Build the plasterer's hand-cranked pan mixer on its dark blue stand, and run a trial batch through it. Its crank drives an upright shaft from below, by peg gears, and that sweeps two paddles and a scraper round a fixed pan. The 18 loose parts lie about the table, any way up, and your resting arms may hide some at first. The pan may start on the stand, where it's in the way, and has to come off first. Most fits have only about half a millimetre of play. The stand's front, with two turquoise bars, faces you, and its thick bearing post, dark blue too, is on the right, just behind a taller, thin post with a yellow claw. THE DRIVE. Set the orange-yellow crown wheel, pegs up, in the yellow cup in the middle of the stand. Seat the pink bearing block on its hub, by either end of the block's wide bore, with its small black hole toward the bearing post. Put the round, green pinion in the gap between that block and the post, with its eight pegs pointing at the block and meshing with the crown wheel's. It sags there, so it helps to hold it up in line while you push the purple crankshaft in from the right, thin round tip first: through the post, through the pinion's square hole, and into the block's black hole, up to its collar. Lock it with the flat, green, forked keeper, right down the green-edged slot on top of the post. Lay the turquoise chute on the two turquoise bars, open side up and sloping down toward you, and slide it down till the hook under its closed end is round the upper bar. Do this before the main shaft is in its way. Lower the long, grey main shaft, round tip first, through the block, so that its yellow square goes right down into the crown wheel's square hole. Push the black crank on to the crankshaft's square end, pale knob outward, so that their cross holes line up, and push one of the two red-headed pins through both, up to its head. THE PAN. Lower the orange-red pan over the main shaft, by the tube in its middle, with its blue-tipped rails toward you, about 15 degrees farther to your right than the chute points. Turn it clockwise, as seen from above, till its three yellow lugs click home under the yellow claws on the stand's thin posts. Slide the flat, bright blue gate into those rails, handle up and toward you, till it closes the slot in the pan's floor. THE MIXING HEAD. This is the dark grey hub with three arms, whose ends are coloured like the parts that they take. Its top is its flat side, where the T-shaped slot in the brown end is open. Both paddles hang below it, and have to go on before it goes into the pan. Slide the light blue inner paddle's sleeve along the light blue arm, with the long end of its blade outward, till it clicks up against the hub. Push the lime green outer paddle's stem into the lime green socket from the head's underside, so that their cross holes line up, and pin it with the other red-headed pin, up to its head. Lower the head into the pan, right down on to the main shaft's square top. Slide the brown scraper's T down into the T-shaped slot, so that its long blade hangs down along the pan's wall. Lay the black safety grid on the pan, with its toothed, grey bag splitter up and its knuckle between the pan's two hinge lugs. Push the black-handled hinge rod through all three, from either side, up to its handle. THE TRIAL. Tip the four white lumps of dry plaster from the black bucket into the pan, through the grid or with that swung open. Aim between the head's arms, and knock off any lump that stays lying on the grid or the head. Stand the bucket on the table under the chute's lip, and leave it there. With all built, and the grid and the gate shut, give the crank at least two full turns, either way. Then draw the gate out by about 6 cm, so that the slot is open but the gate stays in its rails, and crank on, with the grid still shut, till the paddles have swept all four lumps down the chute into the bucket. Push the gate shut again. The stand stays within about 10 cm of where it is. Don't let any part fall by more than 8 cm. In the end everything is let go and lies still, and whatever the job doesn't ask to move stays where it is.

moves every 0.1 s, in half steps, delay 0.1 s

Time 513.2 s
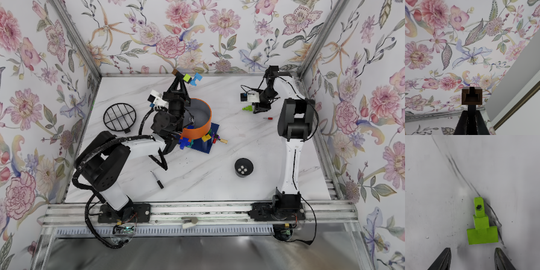C560 R571723419473595512502488599045 L483642396509460591465413465007

R508440501508500499500
R507444505510500499500
R507448505510500499500
R507448505510500499500
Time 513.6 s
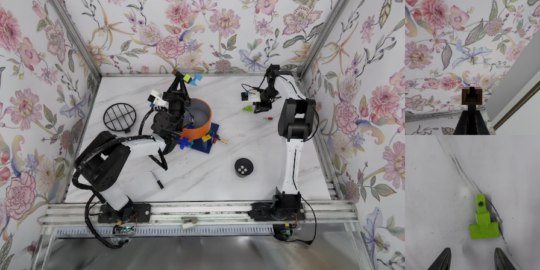C560 R571722418473596511502489599045 L483642396509460591465413465007

R507448505510500499500
R507452507510500499500
R507464507508500499500
R505484505
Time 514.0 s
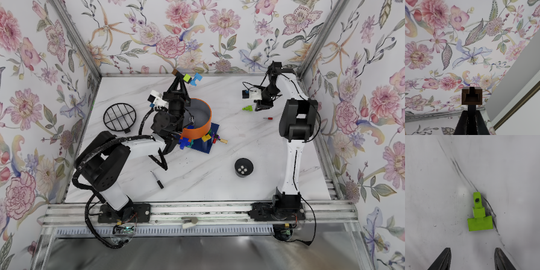C560 R572717418473595513502487599045 L483642396509460591465413465007

hold
R500510498
R500508500
R500508500
R500508500
R500508500
R500508500
R500508500
R500508500
R500508500
R500508500
R500508500
R500508500
R500508500
R500508500
R500508500
R500506500
